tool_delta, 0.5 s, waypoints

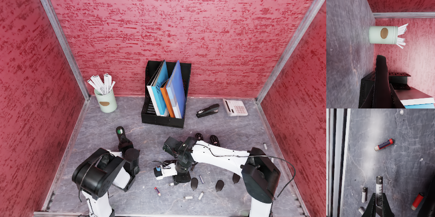R 69 836 277, -20 94 -26, -18 23 96, 9. L -187 800 472, -37 13 92, -5 -99 12, 20. Camera 910, 1 76 65, 100 -1 0

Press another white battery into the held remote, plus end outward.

R508499442492497579491 L411491434500465505480
